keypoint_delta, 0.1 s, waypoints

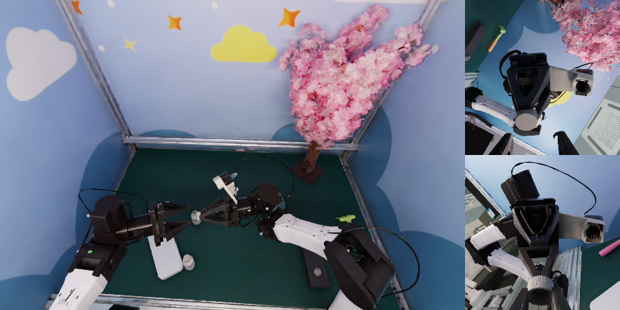R -83 560 289, -96 -10 -26, -27 62 74, 21. L -128 546 281, 94 13 32, -9 -81 58, 41. Camera 860, 0 73 68, 100 0 0

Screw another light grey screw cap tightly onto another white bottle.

R494495501495507517506479486 L501500500499498501500505496
